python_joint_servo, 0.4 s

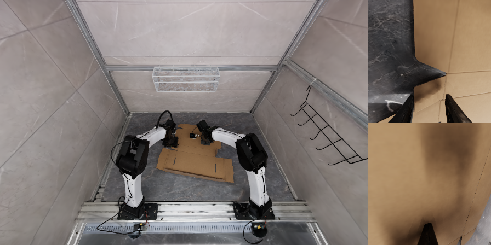R joints 30 126 89 -33 16 -53, 447 -100 15, 43 -8 -90, 89 -16 43, 0. L joints -20 116 80 -44 9 -13, 381 136 29, 11 -22 -97, -15 -97 21, 40. Camera -51 66 801, 65 -1 -76, 0 -100 0
right.servo_j([0.531, 2.198, 1.547, -0.571, 0.287, -0.922])
right.gripper.move(0.000)
left.servo_j([-0.350, 2.018, 1.393, -0.769, 0.164, -0.227])
left.gripper.move(0.040)

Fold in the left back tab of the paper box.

right.servo_j([0.521, 2.213, 1.530, -0.575, 0.265, -0.924])
left.servo_j([-0.475, 2.029, 1.531, -0.894, 0.062, -0.316])
left.gripper.move(0.035)
